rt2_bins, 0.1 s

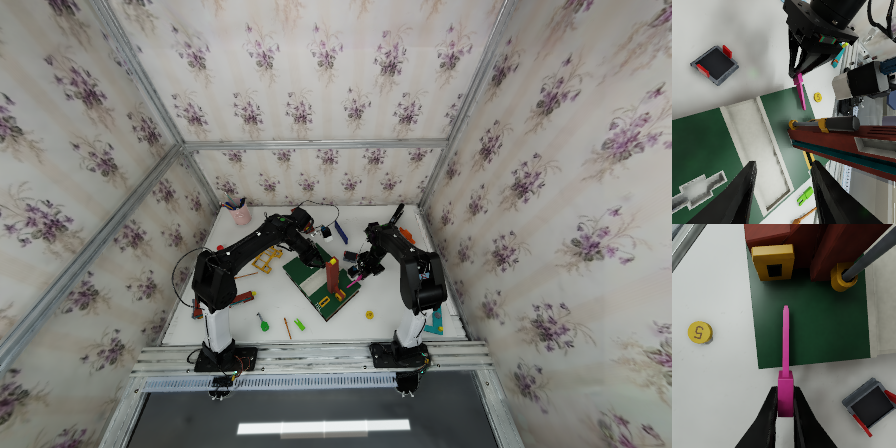R 274 -187 77, -21 34 -92, 81 58 3, 12. L 295 -21 160, -21 -64 -74, -84 -28 47, 49. Camera -128 -71 883, 65 -1 -76, -2 -100 0

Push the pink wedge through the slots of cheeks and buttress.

0 127 130 127 128 129 128 255 128 128 128 128 128 128 103
